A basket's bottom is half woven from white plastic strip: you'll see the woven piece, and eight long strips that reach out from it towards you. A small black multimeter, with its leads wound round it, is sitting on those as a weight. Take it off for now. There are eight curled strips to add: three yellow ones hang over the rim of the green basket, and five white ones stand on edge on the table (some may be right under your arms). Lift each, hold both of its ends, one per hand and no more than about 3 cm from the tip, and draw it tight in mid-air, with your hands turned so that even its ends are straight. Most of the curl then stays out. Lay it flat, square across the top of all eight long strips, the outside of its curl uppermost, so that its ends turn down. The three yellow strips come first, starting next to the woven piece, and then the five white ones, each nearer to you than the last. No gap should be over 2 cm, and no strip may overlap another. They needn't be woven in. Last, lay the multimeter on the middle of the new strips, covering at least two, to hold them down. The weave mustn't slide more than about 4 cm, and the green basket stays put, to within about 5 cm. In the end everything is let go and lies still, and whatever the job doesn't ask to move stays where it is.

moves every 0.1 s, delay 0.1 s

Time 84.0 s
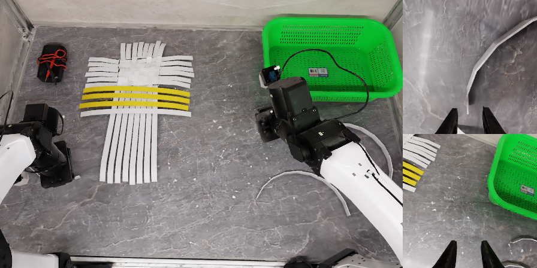C566 R544673339491575565595487527028 L414710312493600499470499595028

hold
hold
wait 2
L503509501
L506519502
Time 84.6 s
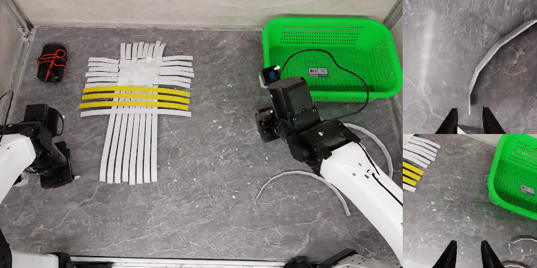C566 R544673339491575565595487527028 L414710311493600498470500595028

L507521503
L506519507502500499500
L503510510504499499492
L501505511504499499492
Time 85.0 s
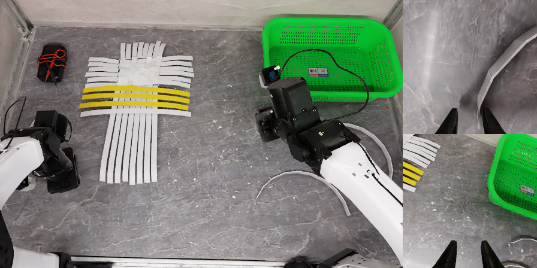C566 R544673339491575565595487527028 L416716309494600495471503596025

L501502509503499499486
L501502507502500499491
L501501507502500499495
L501501507
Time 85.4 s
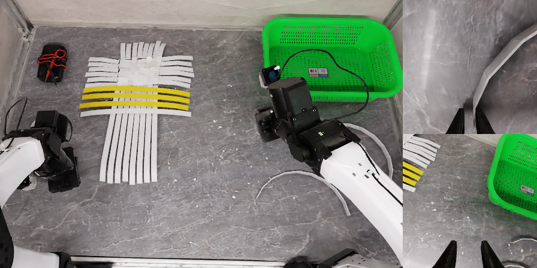C566 R544673339492575565595487527028 L416716310493600496471502596012

L501501506
L501500505
L501499504502500499489
L501499503501500499489
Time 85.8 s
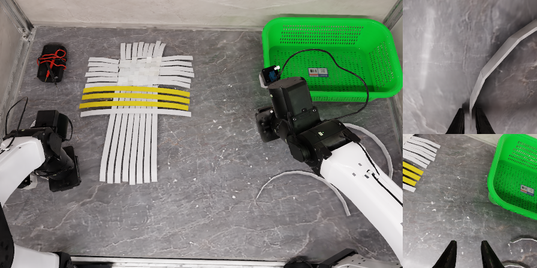C566 R544673339492575565595487527028 L416717311494600497471501596003

hold
hold
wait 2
R501505502500499499500 L501484503501500500500
R501510504 L503469506502500500500
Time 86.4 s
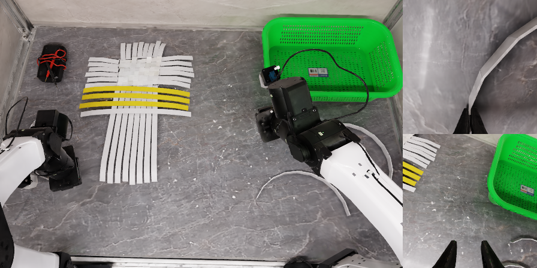C566 R544673339492575565595487527028 L416717312495600498471500596001

R502520506 L510456507504511503500
R502529508 L517449504505522505500
R502530506 L526452501505532508500
R500525505 L528458501504537510500
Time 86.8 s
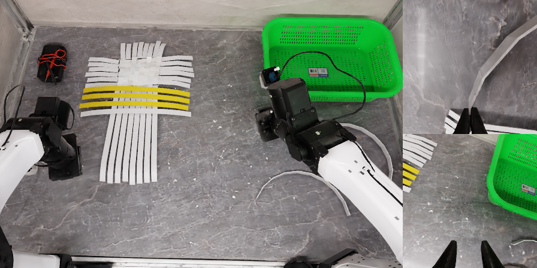C566 R545679341493576565596486526028 L423703318494600507487492599001

R498513505502497500500 L533468505503540512500
R498507503502497501500 L535474509503541514500
R498506501 L540476515506541514500
R498507499 L543480520507541515500
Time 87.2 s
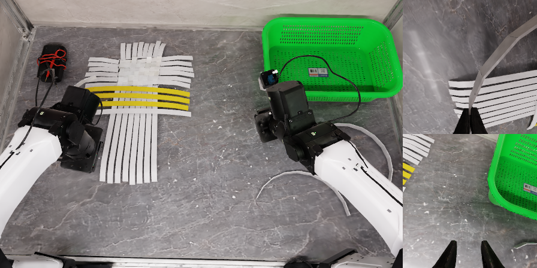C566 R545681342493575566596486526028 L438694322491598516530487595001

R498508498 L547483525509541516500
R498509498 L550484529511540516500
R499507498 L552486531512540516500
R499504500 L553487533513540516500
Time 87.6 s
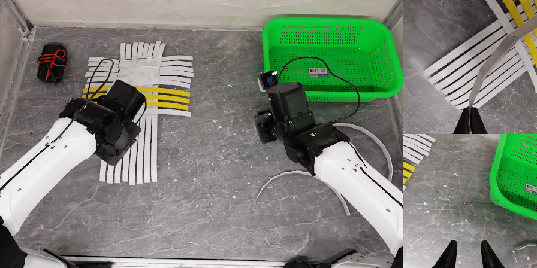C566 R545682342492575566595486528028 L457690329489596527568487572001

L552491533514540516500
L550494533514540516500
L546496531515540517500
L544497531515540517500
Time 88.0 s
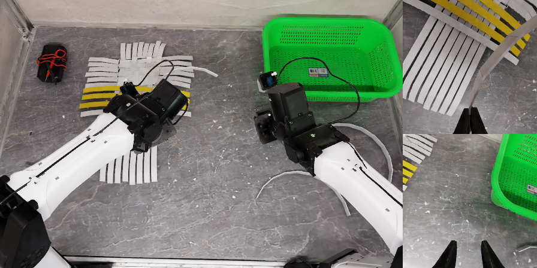C566 R544682342491575566595487528028 L475690336491592539593493537001

L540498529517540518500
L536499528518540517500
L527498524518538516500
L520498521517535515500
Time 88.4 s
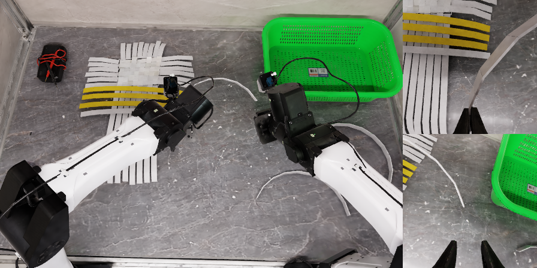C566 R544683342491575566595487529028 L487691342498586551600504497001

L511500515514527513500
L507497513513520510500
L505493511511512506500
L504491509509507503500
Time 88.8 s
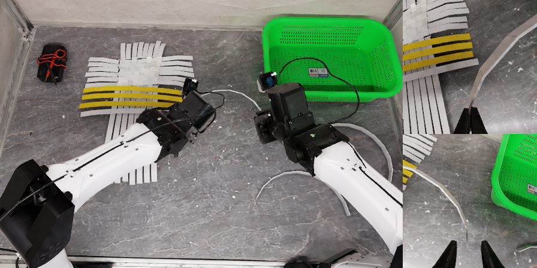C566 R544683342491575566595487528028 L489694344502582557595516475001

L503489507508503501500
L502490506507501500500
L501491505506500500500
L500491505506500500500
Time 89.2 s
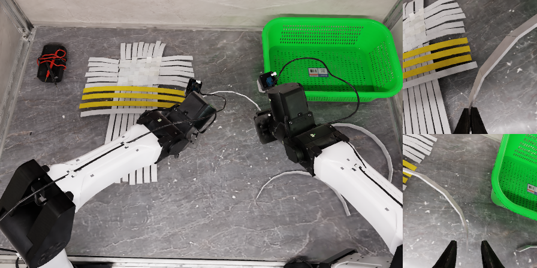C566 R544683342491575566595487528028 L490694345502581558595517472001

L500492504505500499500
L500493502504500499500
L500492502503500499500
L501492501
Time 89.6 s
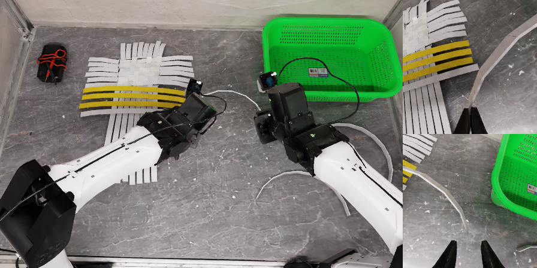C566 R544683342491575566595487528028 L490693345502579561594519473001

L501494501
hold
hold
hold
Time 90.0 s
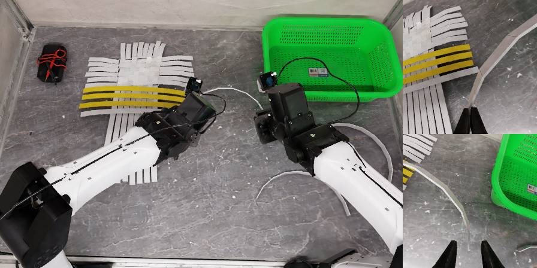C566 R544683342491575566595487528028 L490692346502578562595518473001

hold
R501508500500501499500
R502516502
R503522504501503499500
R503522507503503500500
R501512509505503501500
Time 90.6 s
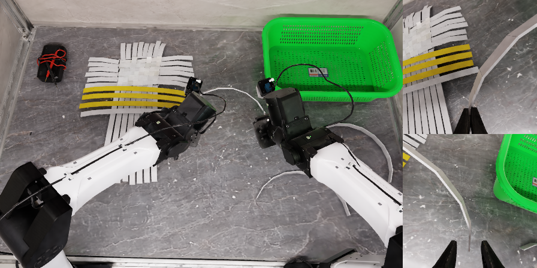C566 R546691341494578563595485528028 L490692346502578562595518473001

R500504511505503502500
R497496511506502502492
R496494509505501503492
R497494506504501502487
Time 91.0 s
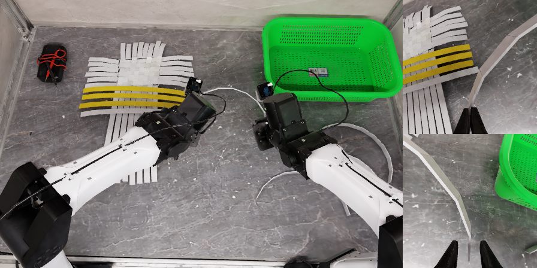C566 R546693342494576564595485527020 L490692346502578562595518473001

R497495505503501502491
R498496504502501502495
R498496504502501502500
R498496504502501502500
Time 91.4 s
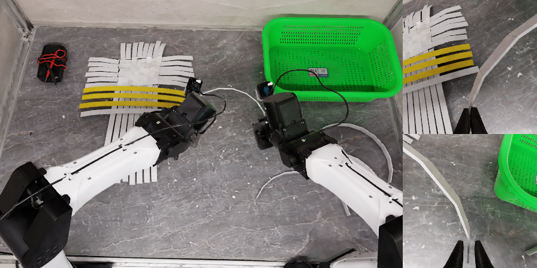C566 R546693342494576565595485527012 L490692346502578562595519473001

R498496504
R498497503502501501488
R499497502501500501488
R499498501
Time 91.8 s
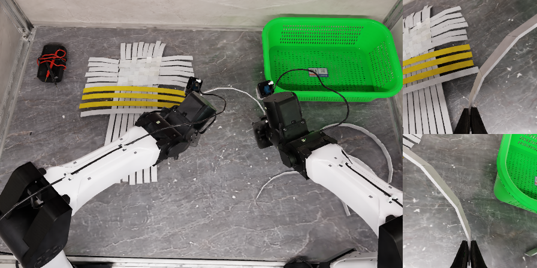C566 R545692343494575566595486526002 L490691346502578562595519473001

R500498501
R499498501
R499498501
R489493505503496497500 L487501503500503503500
R480487510506492493500 L474501507501507506500
R460484515508487488500 L448499512504513510500
R442481519509482484500 L425496517507516514500
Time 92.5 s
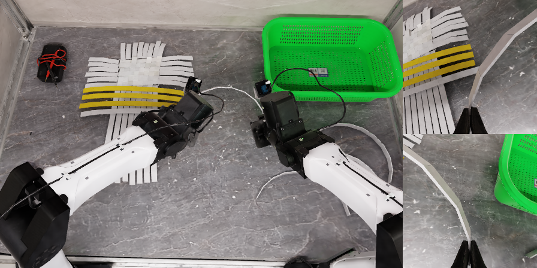C566 R542692344494574567594481530001 L485691347503578563592522468001

R432480522509482482500 L412494520508519516500
R432481522509484482500 L412493523508520518500
R435482522508486481500 L415496523508522519500
R436484520507487481500 L417499521507522519500
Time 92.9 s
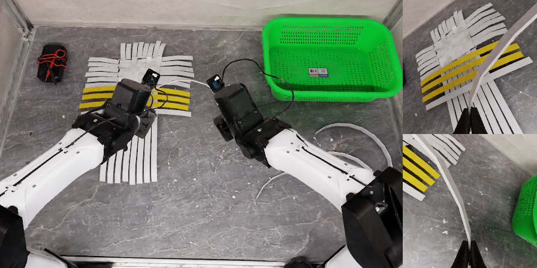C566 R517688351491570571582465545001 L455687355501573569584536460001

R436486520508486479500 L417503520507524521500
R435488518508485478500 L418503519508525522500
R450499510508484476500 L435514512509526523500
R464507502508484475500 L452524504509526523500
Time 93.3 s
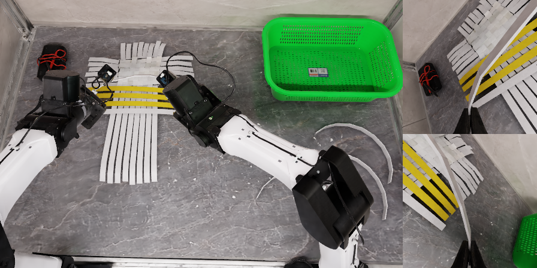C566 R494686358492566575567448553001 L426686361501567574569553450001

R485515495505489480500 L478530498506521518500
R495515496504494487500 L492529497505514512500
R499507499504498493500 L500518501504509506500
R500504499503499496500 L501511502503506503500
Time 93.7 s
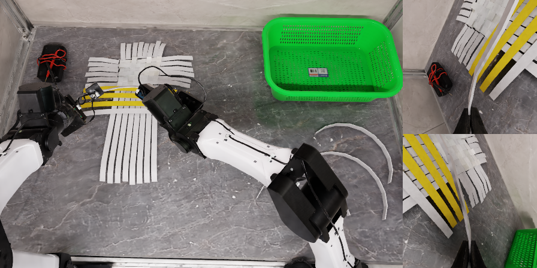C566 R491691357494564576553437557001 L421693359503565576552564443001

R499503499502499497500 L501507502502503501500
R499504498501499497500 L501508501
R499505497500498497500 L501509499
R499505496500498497500 L501510499
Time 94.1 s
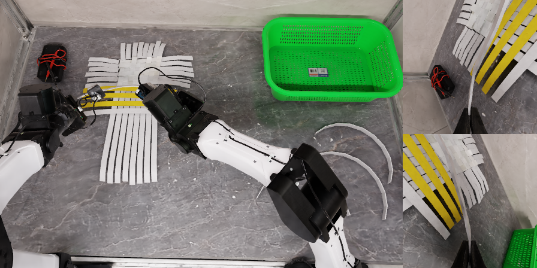C566 R491690358495563578553436555001 L421693360504564577550566443001

R499505496500498497500 L501510498
R498504497 L500507498
R498501498 L499504499
R497500499 L499501499
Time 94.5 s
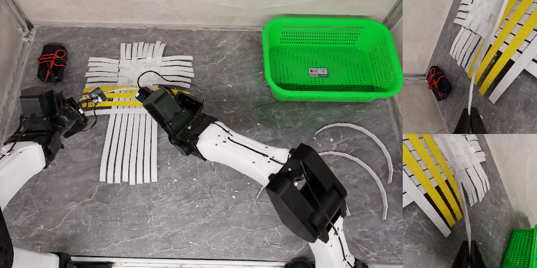C566 R491692357496563577551435556001 L421695360505564577549565443001

R498499500
hold
hold
R508502498499489482500 L491503497500511518500
R517505497498477463500 L482505496500522536500
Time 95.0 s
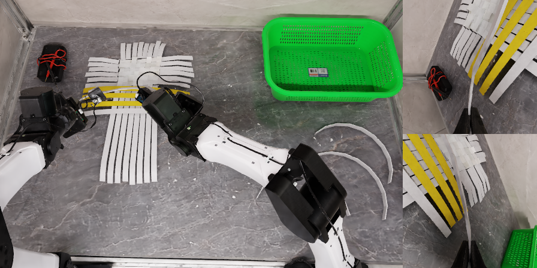C566 R491692357496563577549434557001 L421695360505564577548566442001

R547513497494477446500 L457506493497519549500
R577519497490483436500 L435504491495511555500
R607518495488499436500 L412496487495490549500
R639515497489515435500 L388489482496470545500
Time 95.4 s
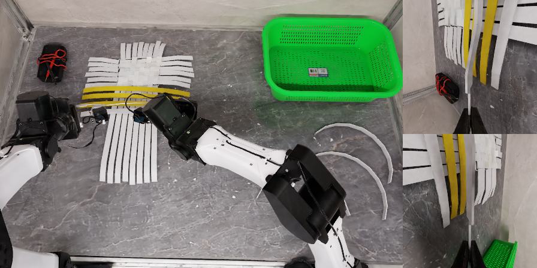C566 R491695354496565576502424565001 L418699357504566575502575433001

R636513499492523445500 L390486484499462535500
R634512499493526450500 L391485486501458530500
R634513498495530454500 L392485486503455525500
R634515498496532456500 L392486485504453522500
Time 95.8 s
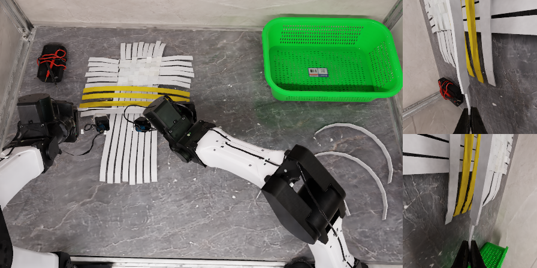C566 R491696354496565576495424565001 L418700357504567575494575434001

R594516500497527473500 L425493493504464512500
R555514502499520490500 L459498501504477501500
R537516501500518499500 L473503502505481496500
R519518500501515506500 L487509502504486491500
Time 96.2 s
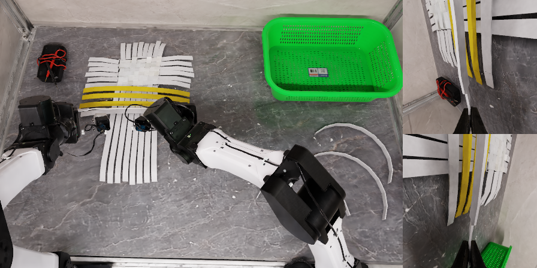C566 R491698354496565576502424565001 L418701357504565576501576435001

R512520499501514509500 L491514499503487490500
R506522497500512510500 L495515500503488489500
R505521496500510509500 L497514499503490491500
R505520497500508507500 L499513499502493492500
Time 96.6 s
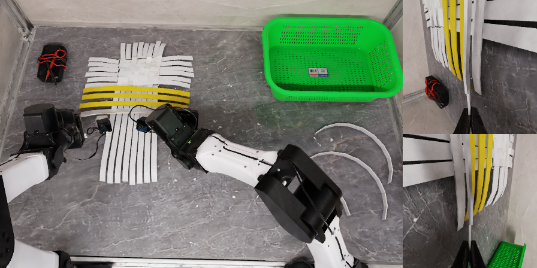C566 R491703353496565576513425565001 L419708355505566575512575434001

R504516497500506504500 L498509499502495495500
R503512498500505503500 L499507500501496496500
R504507499500504502514 L499502501501497498514
R505504500500503501508 L499500502501498498508
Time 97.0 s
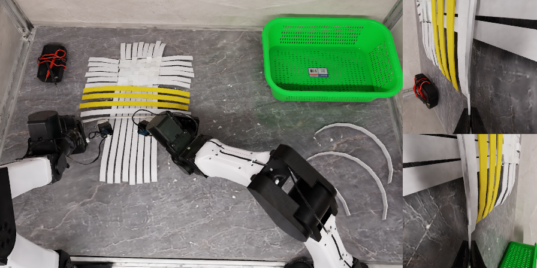C566 R491708351495565576519426564003 L418712353505566575518573434003

R513499503500503501511 L493498502501498499511
R522496505500504501500 L487498503
R527494500499503501508 L483495497501499499508
R527486497500503501500 L483492491500500499500
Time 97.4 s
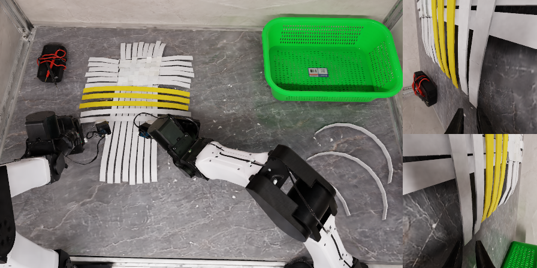C566 R494711350497566575518426565016 L415713353503566575519573435016

R527467485499504504500 L507480482498500498500
R528456473497506505500 L530468474497500497500
R548454461491515509511 L558457471494495493511
R566459452485523512511 L572458468490489490511
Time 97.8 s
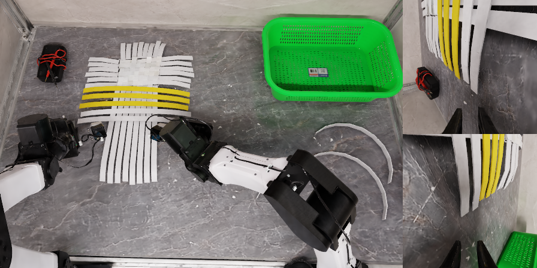C566 R501704345497566575522427565020 L419706349505565575519573435020

R582473445481527512506 L577474462484483488506
R590486441479528511500 L573483461481478489500
R596495440478528510500 L569492460480475491500
R595499438479527509500 L567497461481474493500
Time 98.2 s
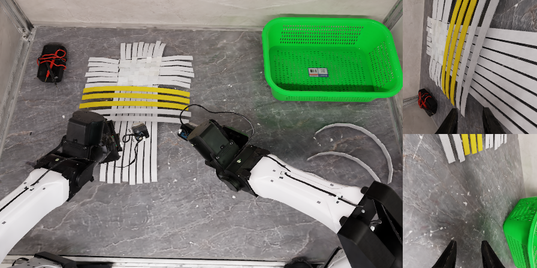C566 R525693329503577564548443566028 L454696338512574566529561427028

R592500438479526510500 L566500463482473494500
R590501438480525510500 L566500464484474494500
R588504437479524510500 L567497466486474494500
R586507435479522509500 L569494469488475494500
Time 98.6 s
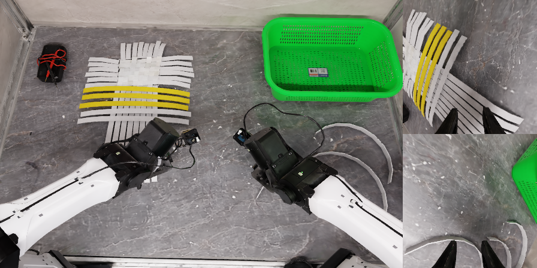C566 R550691316508585552568457559028 L480697328510583555541547422028

R580511436478521510500 L570496470487476494500
R574514437477518510500 L570499470487477494500
R565518440476517512500 L569502470486478495500
R556521443475515514500 L570505469485478495500
